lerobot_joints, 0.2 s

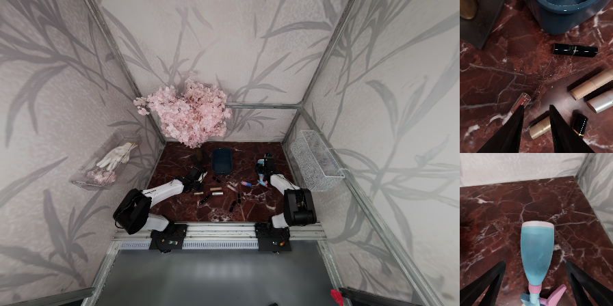R joints 4 84 43 -3 9 9, 391 -306 107, 72 -12 -68, -15 -99 1, 93. L joints -31 82 42 -23 -6 -1, 277 154 56, 43 -14 -89, -47 -88 -9, 39. Camera -131 -36 899, 64 -2 -77, -1 -100 2
{"right_j1.pos": 4.2, "right_j2.pos": 83.8, "right_j3.pos": 43.4, "right_j4.pos": -3.3, "right_j5.pos": 9.1, "right_j6.pos": 8.5, "right_grip.pos": 100, "left_j1.pos": -31.2, "left_j2.pos": 81.8, "left_j3.pos": 41.6, "left_j4.pos": -23.1, "left_j5.pos": -5.9, "left_j6.pos": -1.1, "left_grip.pos": 42}

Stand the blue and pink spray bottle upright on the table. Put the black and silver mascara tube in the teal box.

{"right_j1.pos": 4.2, "right_j2.pos": 83.8, "right_j3.pos": 43.4, "right_j4.pos": -3.3, "right_j5.pos": 9.1, "right_j6.pos": 8.5, "right_grip.pos": 100, "left_j1.pos": -34.7, "left_j2.pos": 80.1, "left_j3.pos": 45.1, "left_j4.pos": -33.0, "left_j5.pos": -3.5, "left_j6.pos": 0.0, "left_grip.pos": 41}
